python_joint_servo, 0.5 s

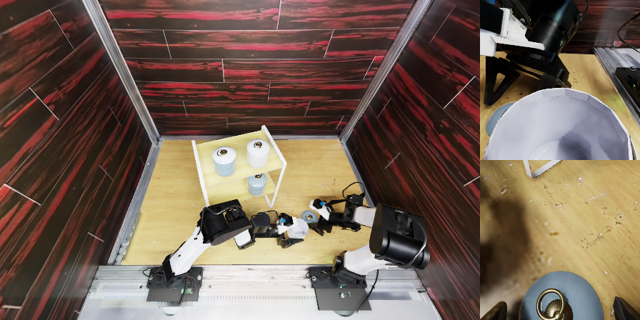R joints -22 87 25 -18 -49 -78, 236 -259 21, 38 66 -65, 87 -50 -1, 85. L joints -64 130 46 77 24 3, 161 -177 61, 4 -99 -12, -100 -4 1, 74. Camera -114 59 876, 62 0 -78, 0 -100 0
right.servo_j([-0.377, 1.512, 0.430, -0.314, -0.856, -1.355])
right.gripper.move(0.085)
left.servo_j([-1.119, 2.272, 0.811, 1.350, 0.413, 0.046])
left.gripper.move(0.074)

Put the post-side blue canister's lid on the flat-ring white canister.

right.servo_j([-0.377, 1.514, 0.430, -0.313, -0.856, -1.355])
right.gripper.move(0.086)
left.servo_j([-1.105, 2.220, 0.760, 1.353, 0.435, 0.054])
left.gripper.move(0.058)
